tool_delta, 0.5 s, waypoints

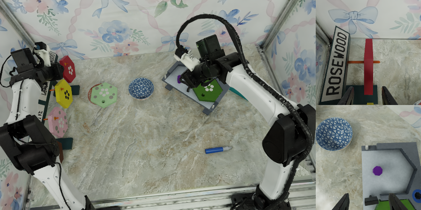R 97 668 481, -43 80 41, 65 -3 76, 53. L -446 691 544, 0 66 75, 99 -8 7, 38. Camera 853, -2 88 47, 100 2 0

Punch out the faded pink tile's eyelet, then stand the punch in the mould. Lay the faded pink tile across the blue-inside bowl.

R444459459508473474500 L478499428500495499501
